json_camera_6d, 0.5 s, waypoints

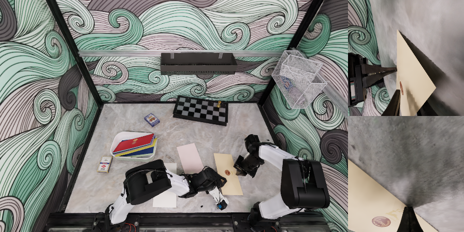R 331 296 890, -21 65 73, 78 56 -28, 0. L 241 323 848, 81 13 58, -51 65 56, 23. Camera 884, 0 -65 -76
{"right": {"position": [0.331, 0.296, 0.890], "rotation": [0.593, -0.509, 0.624, 0.778, 0.562, -0.280], "gripper": 0.000}, "left": {"position": [0.241, 0.323, 0.848], "rotation": [0.302, 0.745, -0.594, -0.507, 0.653, 0.562], "gripper": 0.023}}

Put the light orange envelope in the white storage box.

{"right": {"position": [0.347, 0.259, 0.855], "rotation": [0.551, -0.527, 0.647, 0.795, 0.566, -0.217], "gripper": 0.017}, "left": {"position": [0.246, 0.306, 0.830], "rotation": [0.271, 0.810, -0.521, -0.518, 0.578, 0.630], "gripper": 0.000}}
